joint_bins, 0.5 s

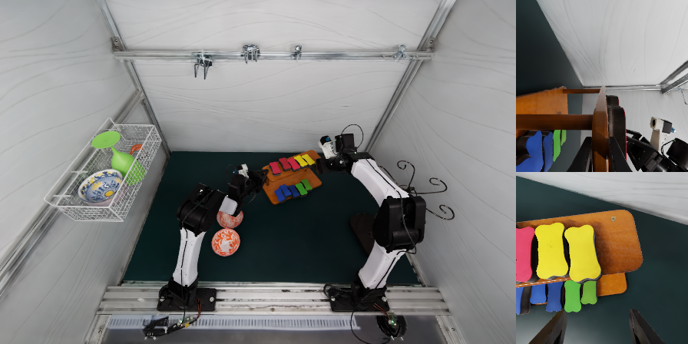R joints 6 104 90 -36 -9 -9, 487 -229 195, 62 22 -75, 32 -95 -2, 55. L joints -25 125 61 63 18 -87, 489 16 141, 73 -68 -1, -2 -4 100, 13. Camera -150 53 875, 66 0 -75, 0 -100 0

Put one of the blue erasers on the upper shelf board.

209 82 16 226 219 156 161 128 129 128 132 127 128 14
